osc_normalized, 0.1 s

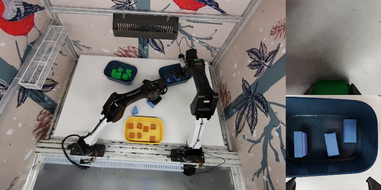R 525 -277 142, 42 4 -91, 32 -94 11, 90. L 363 -97 19, 18 -17 -97, -68 -73 0, 42. Camera -121 -16 978, 48 1 -88, 6 -100 2

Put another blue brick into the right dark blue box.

[0.000, 0.000, 0.000, 0.000, 0.000, 0.000, -1.00, 0.000, 0.000, 0.000, 0.000, 0.000, 0.000, 1.00]
